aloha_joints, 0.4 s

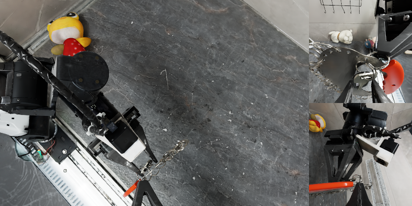R joints 86 46 44 -1 33 -71, 113 -12 350, 60 80 -6, 26 -13 96, 1. L joints -41 56 51 -20 47 19, 142 20 299, -2 -96 -29, -100 2 2, 31. Camera 145 -2 750, 19 18 -97, 70 -71 0
[-0.720, 0.973, 0.882, -0.348, 0.818, 0.327, 0.33, 1.501, 0.810, 0.763, -0.025, 0.576, -1.240, 0.01]

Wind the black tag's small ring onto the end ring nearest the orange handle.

[-0.645, 0.943, 0.930, -0.450, 0.885, 0.372, 0.33, 1.501, 0.810, 0.763, -0.025, 0.576, -1.240, 0.00]
